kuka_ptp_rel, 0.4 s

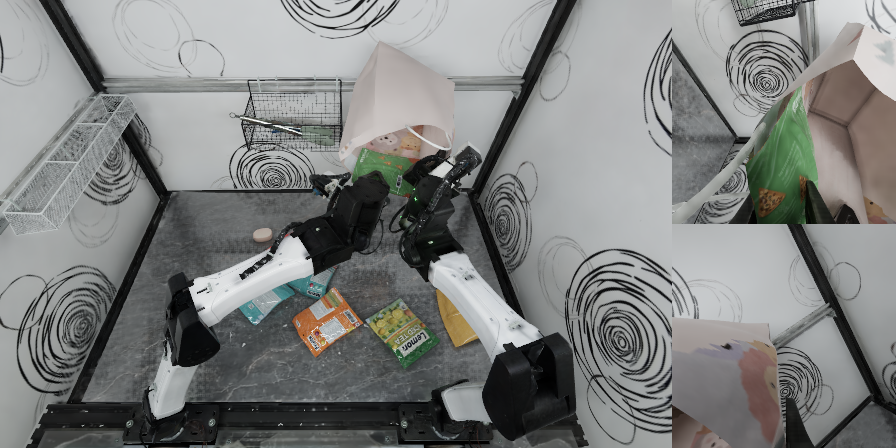R joints 17 78 64 28 42 21, 424 -288 437, 89 -42 19, -28 -82 -50, 3. L joints -61 121 123 -13 -43 -89, 400 -148 384, 95 -28 -15, 10 -18 98, 27. Camera -128 -61 879, 64 0 -77, -1 -100 0

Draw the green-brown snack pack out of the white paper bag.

R: GRIP(1.5)
L: PTP_REL {A1 -0.02, A2 -0.73, A3 -2.17, A4 3.26, A5 0.26, A6 1.34}
